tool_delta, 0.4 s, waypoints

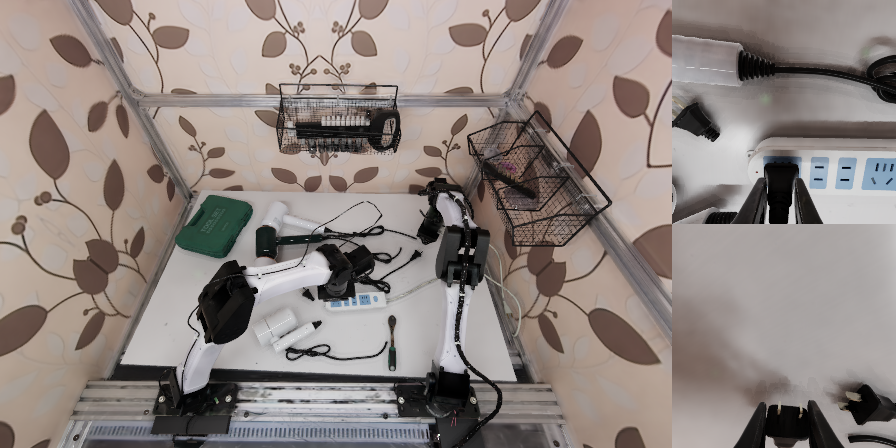R 315 844 616, 2 100 7, -53 7 -85, 27. L -8 812 388, -3 98 19, 100 1 8, 19. Camera 878, -1 78 63, 100 1 0

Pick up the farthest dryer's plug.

R498494478504498500489 L500500500500499500481
